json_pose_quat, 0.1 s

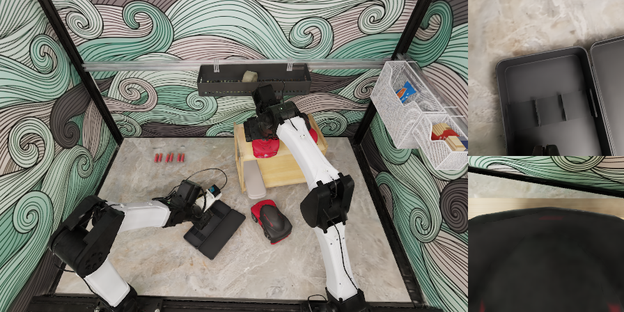R 516 -99 249, 59 10 -80, 18 -98 1, 84. L 312 91 30, 39 -41 -83, -72 -69 0, 3. Camera -128 -43 859, 66 5 -75, 3 -100 -4
{"right": {"position": [0.516, -0.099, 0.249], "rotation": [0.026, -0.945, -0.088, -0.313], "gripper": 0.084}, "left": {"position": [0.312, 0.091, 0.030], "rotation": [0.118, 0.879, -0.375, 0.271], "gripper": 0.003}}

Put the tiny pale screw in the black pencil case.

{"right": {"position": [0.516, -0.099, 0.252], "rotation": [0.028, -0.944, -0.084, -0.318], "gripper": 0.068}, "left": {"position": [0.311, 0.091, 0.031], "rotation": [0.118, 0.880, -0.374, 0.268], "gripper": 0.000}}
